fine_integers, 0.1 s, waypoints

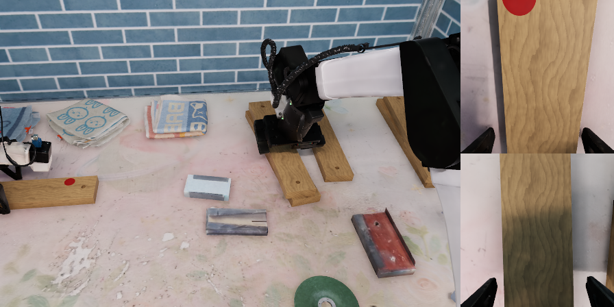R 494 -139 35, 42 7 -90, 17 -99 0, 87. L 383 386 18, 3 -19 -98, -99 -11 -1, 84. Camera -124 1 561, 75 -4 -66, -3 -100 3
49396,-13860,3541,-30226,-2589,-6786,8714,38318,38598,1757,22452,-20062,2250,8355

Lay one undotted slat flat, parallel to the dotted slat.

49411,-13871,3502,-30125,-2706,-6701,8790,38473,38724,1799,22502,-20154,2142,8450
